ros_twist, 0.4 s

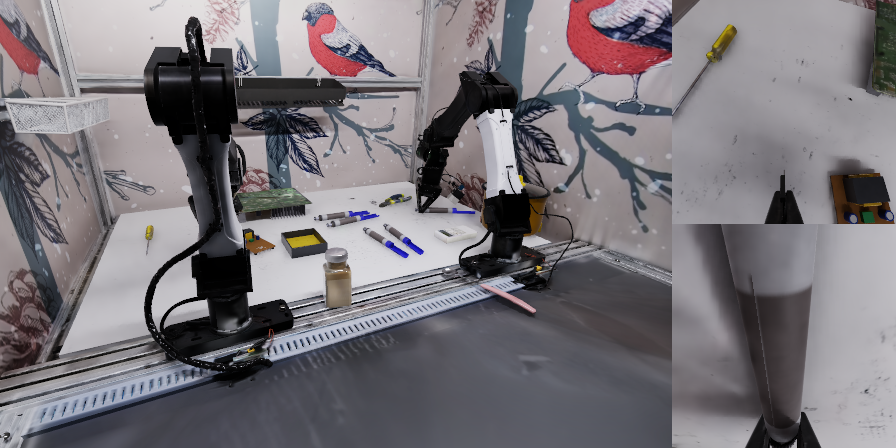R 380 -355 17, 10 18 -98, -88 47 0, 18. L 333 300 95, 75 17 -64, 30 -95 9, 3. Camera -511 336 390, 85 -37 -37, -40 -92 0

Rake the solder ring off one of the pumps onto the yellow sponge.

right_twist: {linear: {x: -0.001, y: -0.002, z: -0.001}, angular: {x: 0.00, y: 0.00, z: 0.00}}
right_gripper: {position: 0.012}
left_twist: {linear: {x: 0.000, y: 0.000, z: 0.000}, angular: {x: 0.00, y: 0.00, z: 0.00}}
left_gripper: {position: 0.000}
